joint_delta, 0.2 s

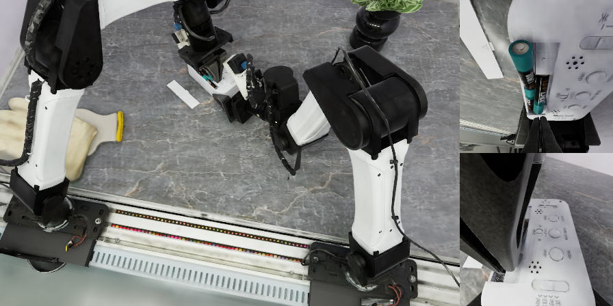R joints 36 124 43 58 -19 -8, 358 18 19, 52 77 -37, 83 -56 0, 75. L joints -29 130 110 -72 20 -81, 350 43 69, -20 -28 -94, 79 -62 1, 0. Camera -104 -73 710, 39 8 -92, 18 -98 -1

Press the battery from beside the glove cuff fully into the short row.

R502499499484507499459 L499515508497497504500
